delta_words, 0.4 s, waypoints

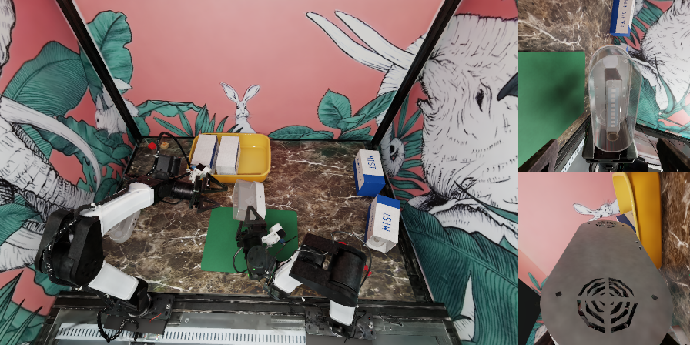R -37 713 371, -19 -1 98, -36 93 -6, 61. L -130 690 424, 93 36 2, 36 -93 7, 94. Camera 878, 0 80 60, 100 0 0

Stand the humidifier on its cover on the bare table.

R left 2 down 3 near 1 tipright 1 close 41 L right 43 down 16 away 2 tipaway 0 open 1
